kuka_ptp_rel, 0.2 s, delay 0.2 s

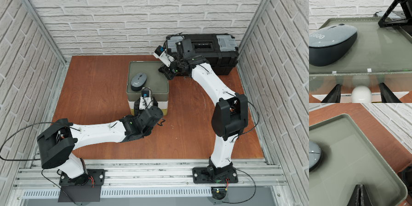R joints 20 108 98 -37 -26 -29, 455 -69 222, 43 62 -65, 84 -55 3, 0. L joints -64 94 57 3 -56 -29, 305 0 187, 95 -4 -31, -5 -100 -1, 57. Camera -141 -39 908, 51 1 -86, -1 -100 -2

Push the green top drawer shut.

R: PTP_REL {A1 -0.16, A2 0.02, A3 -0.14, A4 0.31, A5 -0.38, A6 -0.13}
L: PTP_REL {A1 -1.54, A2 -0.96, A3 -0.17, A4 -2.13, A5 -1.20, A6 -1.56}
L: GRIP(57.6)
